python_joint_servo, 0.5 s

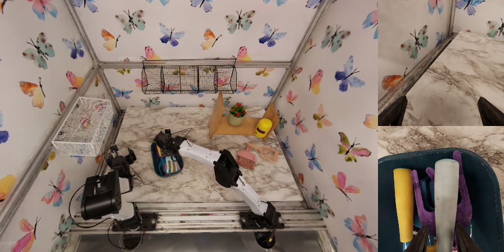R joints 57 144 130 -50 17 41, 357 161 69, 45 20 -87, 22 -97 -11, 35. L joints 16 85 11 56 -10 -5, 325 425 101, 85 43 -30, 45 -89 2, 93. Camera -110 51 902, 62 -1 -79, -1 -100 0
right.servo_j([1.003, 2.510, 2.262, -0.870, 0.290, 0.722])
right.gripper.move(0.035)
left.servo_j([0.276, 1.491, 0.200, 0.984, -0.182, -0.092])
left.gripper.move(0.093)

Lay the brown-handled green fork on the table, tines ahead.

right.servo_j([1.010, 2.438, 2.328, -0.970, 0.342, 0.715])
right.gripper.move(0.036)
